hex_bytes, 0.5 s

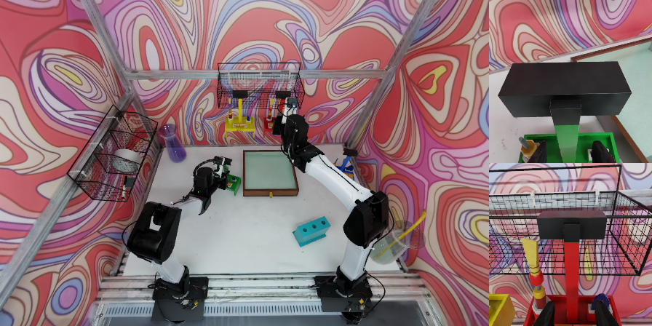R 151 493 661, -2 4 100, 100 4 2, 32. L -103 748 571, 34 36 87, 93 0 -36, 33. Camera 885, -1 77 64, 100 1 0

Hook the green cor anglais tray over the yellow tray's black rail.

800800800800800800A508057FF899800800800A34
